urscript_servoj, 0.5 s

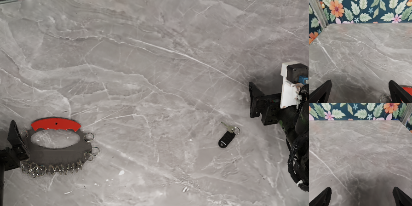R joints 1 84 14 46 2 2, 351 -309 63, 90 -3 -43, -3 -100 0, 91. L joints 3 94 15 58 -2 1, 373 326 64, 93 7 -36, 6 -100 -4, 93. Camera 145 8 754, 30 -6 -95, -21 -98 0
servoj([0.0161, 1.4687, 0.2362, 0.8025, 0.0400, 0.0303]) # right
rq_move(9) # right
servoj([0.0604, 1.6453, 0.2686, 1.0199, -0.0302, 0.0120]) # left
rq_move(4) # left

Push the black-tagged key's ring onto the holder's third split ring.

servoj([-0.1934, 1.3331, 0.3527, 0.3364, -0.4766, -0.3336]) # right
rq_move(56) # right
servoj([0.1904, 1.5629, 0.3828, 0.7165, 0.4199, 0.3029]) # left
rq_move(29) # left
